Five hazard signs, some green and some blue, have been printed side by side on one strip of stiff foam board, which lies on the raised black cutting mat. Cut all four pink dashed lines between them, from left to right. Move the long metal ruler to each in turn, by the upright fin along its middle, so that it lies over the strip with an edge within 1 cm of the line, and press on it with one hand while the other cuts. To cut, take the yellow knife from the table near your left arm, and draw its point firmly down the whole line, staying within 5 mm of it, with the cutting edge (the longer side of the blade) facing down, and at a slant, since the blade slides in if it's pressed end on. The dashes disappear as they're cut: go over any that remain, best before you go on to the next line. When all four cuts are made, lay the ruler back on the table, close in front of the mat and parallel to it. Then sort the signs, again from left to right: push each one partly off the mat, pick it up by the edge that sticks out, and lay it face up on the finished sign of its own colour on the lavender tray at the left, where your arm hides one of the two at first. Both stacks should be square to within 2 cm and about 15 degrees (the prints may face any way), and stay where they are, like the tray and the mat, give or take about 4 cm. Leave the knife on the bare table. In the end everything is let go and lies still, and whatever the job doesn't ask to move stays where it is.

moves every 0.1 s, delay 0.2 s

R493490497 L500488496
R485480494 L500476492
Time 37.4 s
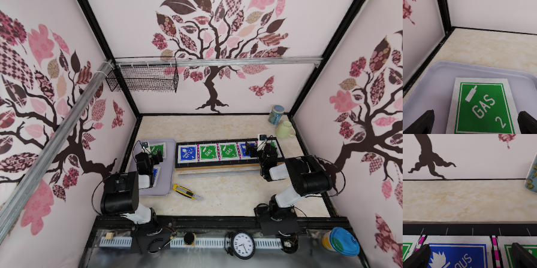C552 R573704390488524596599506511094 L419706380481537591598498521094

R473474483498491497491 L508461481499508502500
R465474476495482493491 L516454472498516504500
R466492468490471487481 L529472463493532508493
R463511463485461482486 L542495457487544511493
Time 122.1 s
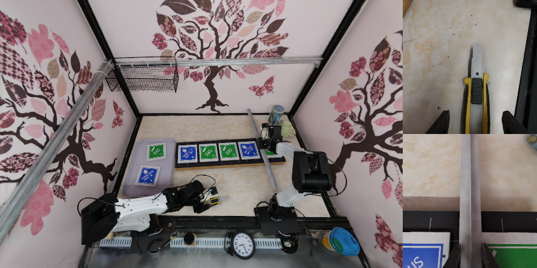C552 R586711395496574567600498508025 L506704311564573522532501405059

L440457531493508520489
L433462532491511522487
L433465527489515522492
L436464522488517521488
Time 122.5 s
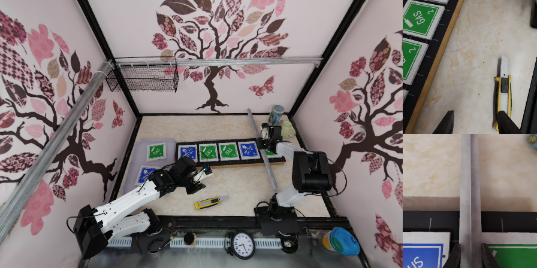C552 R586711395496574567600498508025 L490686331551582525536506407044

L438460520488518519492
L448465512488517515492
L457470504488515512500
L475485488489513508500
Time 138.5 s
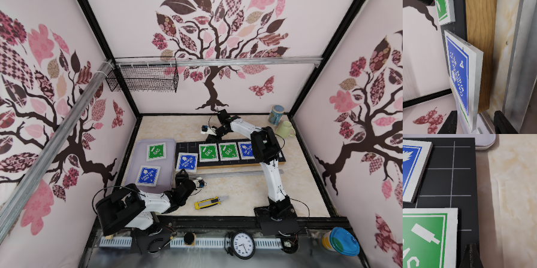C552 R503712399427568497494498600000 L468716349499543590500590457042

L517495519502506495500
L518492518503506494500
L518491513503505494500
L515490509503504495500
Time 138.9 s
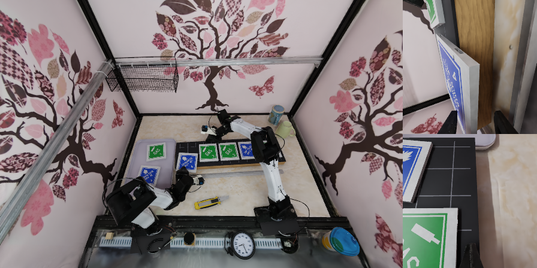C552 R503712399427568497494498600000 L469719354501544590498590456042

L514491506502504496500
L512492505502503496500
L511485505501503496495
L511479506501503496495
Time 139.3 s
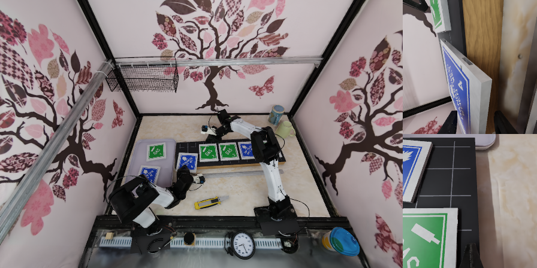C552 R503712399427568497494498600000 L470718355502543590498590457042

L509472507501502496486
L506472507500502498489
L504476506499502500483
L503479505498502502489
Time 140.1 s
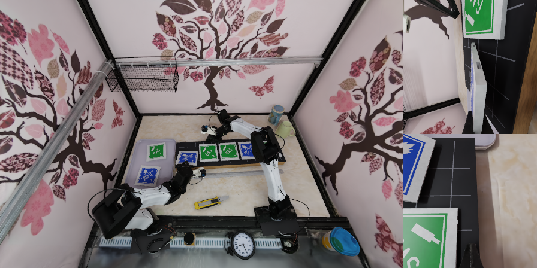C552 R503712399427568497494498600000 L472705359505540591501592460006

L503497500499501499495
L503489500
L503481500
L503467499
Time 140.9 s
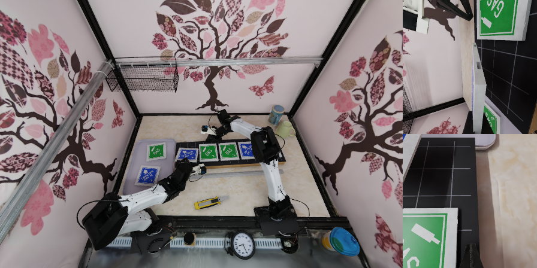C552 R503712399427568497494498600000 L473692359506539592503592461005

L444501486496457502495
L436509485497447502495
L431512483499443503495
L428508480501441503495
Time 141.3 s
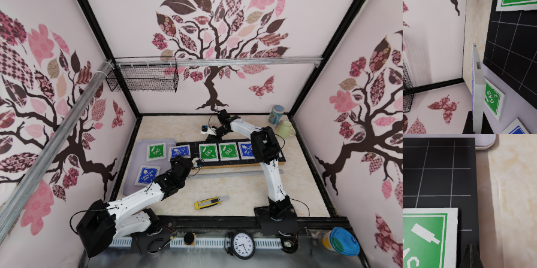C552 R503712399427568497494498600000 L461689357477543587516590459006

L426504477503440503495
L425500474504440504495
L427499471504441505495
L433501470504446506495
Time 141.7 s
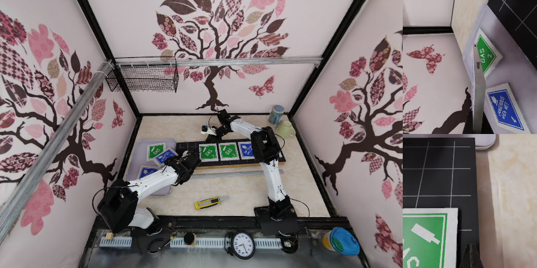C552 R503712399427568497494498600000 L441694354429547553540588475006

L440503470502451506495
L459514474501466505495
L475523480499478504495
L489527485498489504495
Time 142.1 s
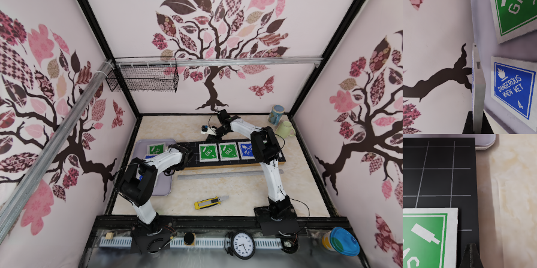C552 R503712399427568497494498600000 L424698349412544515545589499006

L494528488497495504495
L496522491498498504495
L496516493498499503495
L497508495498499503495
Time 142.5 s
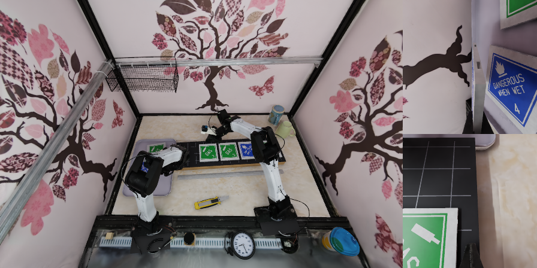C552 R503712399427568497494498600000 L423706347411544510544590502006

L497504494497500503495
L496502493496500504495
L496501493496500504495
L496501492495500504495
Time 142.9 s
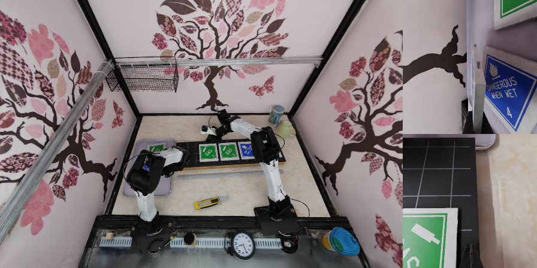C552 R503712399427568497494498600000 L423708348411544511545589504006

L496500492495500504495
L496500492495500504495
L497498494496500504495
L498497496497501503495
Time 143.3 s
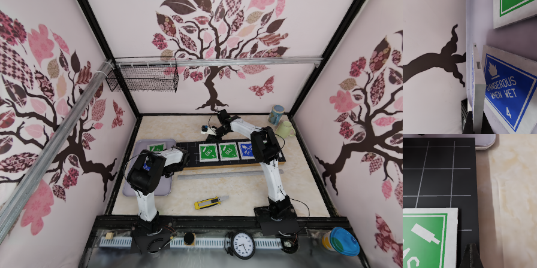C552 R503712399427568497494498600000 L422708346410543509544590503006

L499497498
L499497500
L499498501
L500498502
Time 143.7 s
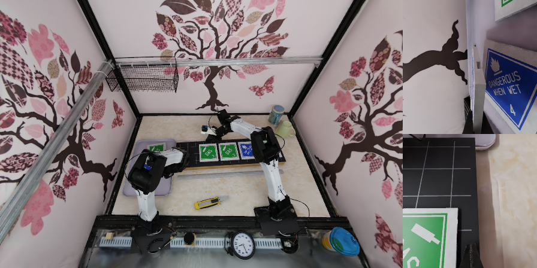C552 R503712399427568497494498600000 L422708345410542507542591501006

L500498502
hold
hold
hold
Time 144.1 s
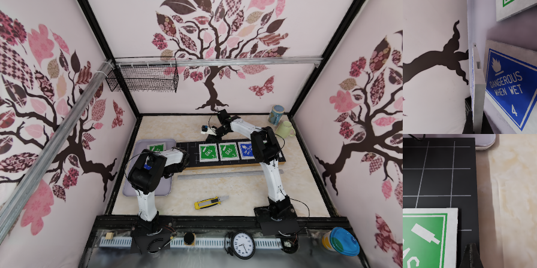C552 R503712399427568497494498600000 L421708345409541508541591501006

hold
L501504501
L502509502
L502513502
L501517502
R500502500 L501518502
R500504500 L501517502
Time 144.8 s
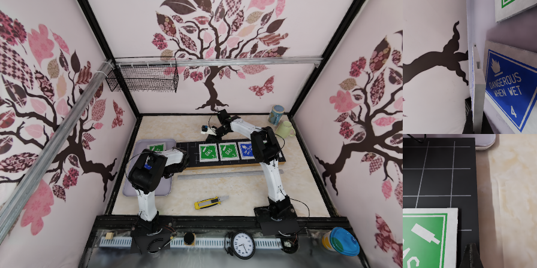C552 R503712399427568497494498600000 L421709345409541508541591500006

R500506500 L501513502502501499514
R500507501 L501509502502501499509
R500508501 L502509502501500494512
R500508501 L503510503500500490500
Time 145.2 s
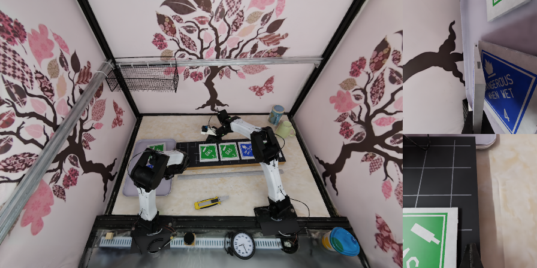C552 R503713399427568497494498600000 L421712345409541508541591500016

R500509500 L504514502500500484507
R500509501 L506517502500499480500
R500509499 L506518502501498480500
R500509497 L508519504501499482500
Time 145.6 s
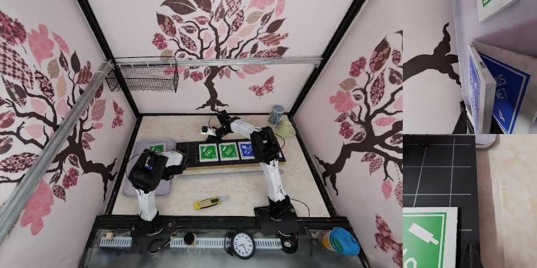C552 R503714399426568497494498600000 L421714345413548509548588497023

R500509493 L513515503500499487500
R499506491 L517511503501500490500
R499506486 L523507502502500493500
R498505482 L528505502502499494500
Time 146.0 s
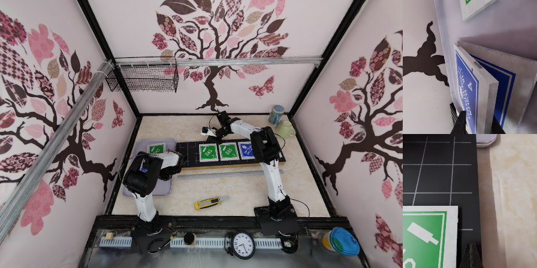C552 R503714399426567498494496600000 L423718344418557508557582496023

R497505479497500499500 L531504501502498495500
R497506477497501499500 L529505498501497496500
R498507477497501498500 L522499495500496496507
R498506477498501498500 L517491494500495497507
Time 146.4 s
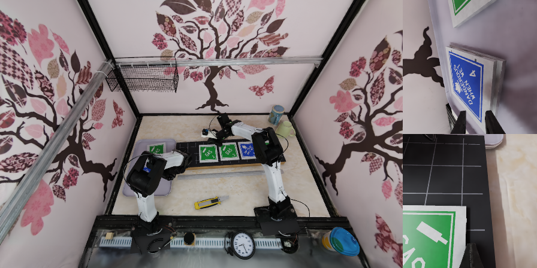C552 R503714393426567497493496600000 L431718346420559512559581496023

R498506477498501498500 L509480496500495498506
R498507478 L503471497501496500500
R499506480498502498500 L508457495502505502505
R499507482499502498500 L516444494504514504500
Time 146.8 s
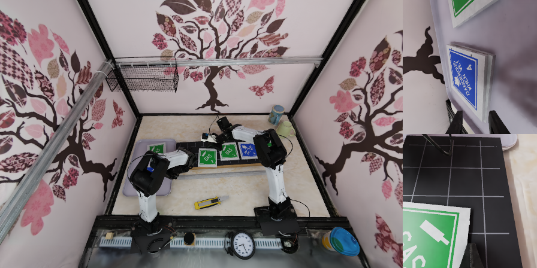C552 R503714386425566496492497600000 L434714345419558510558581497031

R499505486499502498500 L542455494507535504500
R499504487500502498500 L562473493508551504500
R499503491499502498500 L574492491508562504500
R500502494500502497500 L579502494508565503500
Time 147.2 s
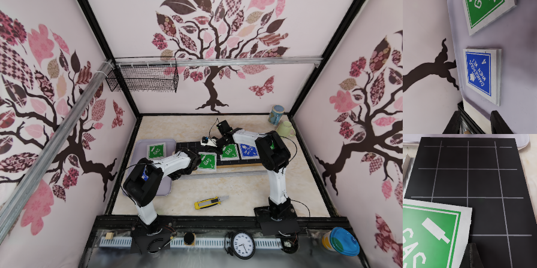C552 R502714380425566495492498600000 L445700343425554537552584484035

R500498498500502498500 L585503499510566500506
R501496500500502498500 L592501501511567497506
R502485504500502498500 L596501503511563496505
R503476507499502497500 L599500505511560495500
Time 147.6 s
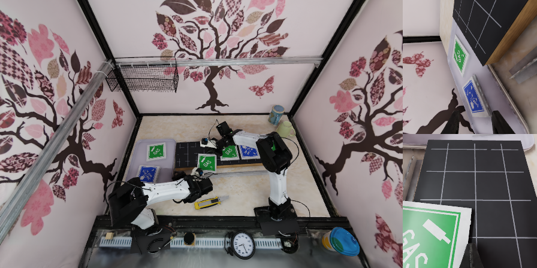C552 R502713378425566496492498600000 L466703337465549580525587457040

R517476517499502497500 L594504509510547494500
R531478526500502498500 L588509509508537492500
R556485536500502497500 L575511512506526490500
R574488543498501497500 L560512514505516488500
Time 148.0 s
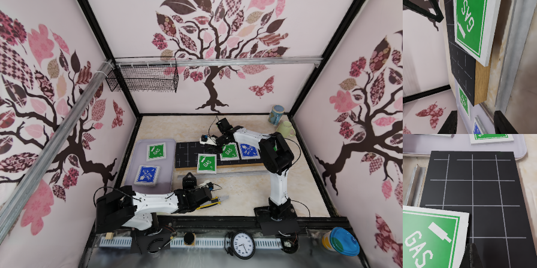C552 R504705381425566497493497600000 L483709339500545589500589455042

R579490545498499498500 L543503513504510486500
R578497541496496498500 L532499511503507486500
R554523524493495497500 L524493509502504487500
R531541510491494498500 L519492506501504488500
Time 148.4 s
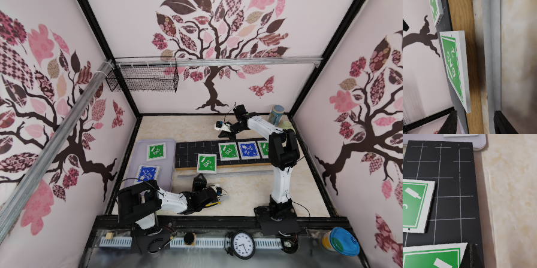C552 R531696403426566507500490599000 L494716342511543590495590457042

R510545495490494498500 L517493504501503490500
R500538491492495499500 L516493504501503490500
R500527492495497500500 L514494503500503491500
R499525491496498500500 L514495503500503491500
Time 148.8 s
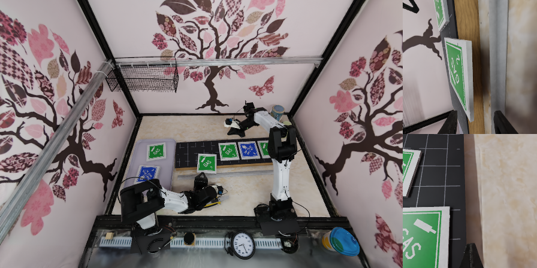C552 R537705405427568501496494600000 L496715343513542590497591458042

R499524491496499500500 L512495502500502492500
R499520493497499500500 L510495502501501493500
R499514495 L507496501501501495500
R498510497 L505496501501500497500
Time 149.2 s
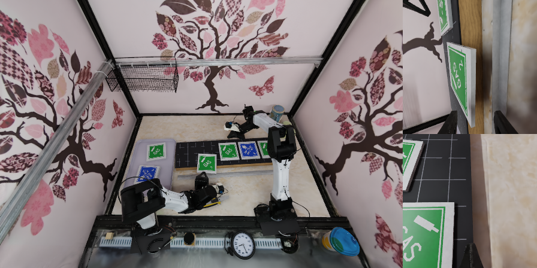C552 R537710402427568499495496600000 L498715343516542589500591458042

R498508498 L502498501
R498507497
R498507497497499500500
R499507496497499500500
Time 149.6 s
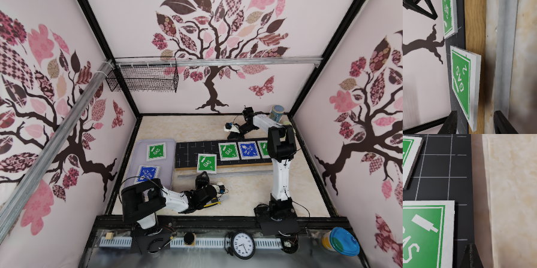C552 R537710403427568499495496600000 L499714343518541590503591458042

R499507496497500500500
R499507497497500500500
R499507497497500500500
R500506497
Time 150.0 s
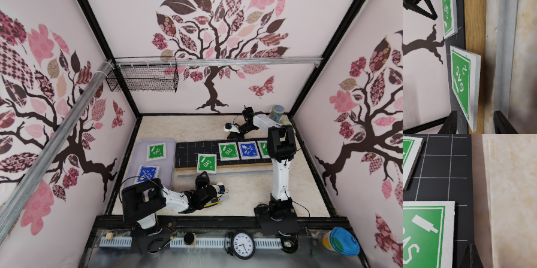C552 R537710402427568499494496600000 L499714343518541590502591458042

R500506498
R501505498
R501504498
R501502499
hold
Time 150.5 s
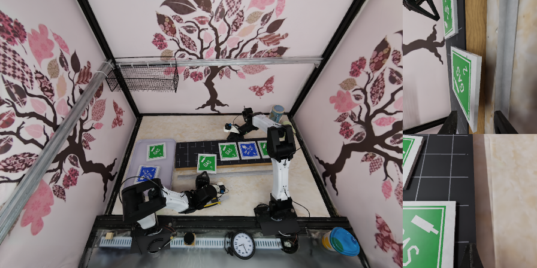C552 R537712402427568498494497600000 L499714343518541590503591458042

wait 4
L499501504500502500500
L497501509500504500500
L499502516500505500500
L501505518499507500500
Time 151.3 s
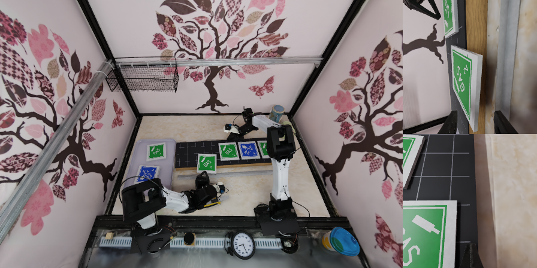C552 R537712402427568497494498600000 L499714345517540590503591459042

L506507518499507500500
L510506517499507499500
L512504514500506499500
L514499512501506497500
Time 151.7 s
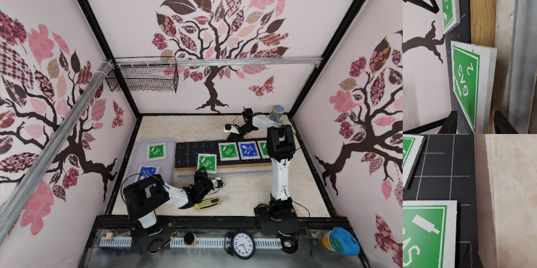C552 R537712402427568497494498600000 L496717351517542589501590457042

L513496507501505497500
L510495503501505497500
L509496501501504498500
L507496501501504498500
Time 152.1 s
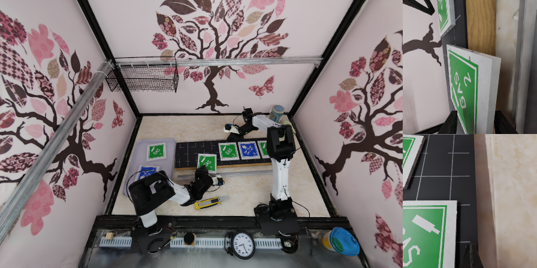C552 R537712402427568497494498600000 L498717354519542589500590457042

L506490501501503498495
L506484502500503498495
L505476504500503498487
L504469506501502498489
